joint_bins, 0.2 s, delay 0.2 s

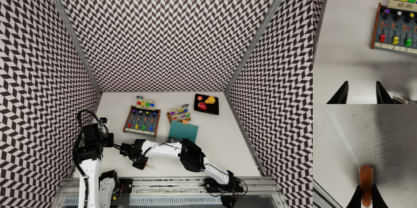R joints 75 140 118 -68 -1 4, 118 156 18, 0 0 -100, 94 -33 0, 15. L joints 15 40 45 -54 9 11, 215 335 188, 65 0 -76, 0 -100 -1, 41. Camera -123 71 879, 64 0 -77, -1 -100 0

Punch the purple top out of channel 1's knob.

122 96 89 146 126 135 0 111 170 140 146 125 133 116
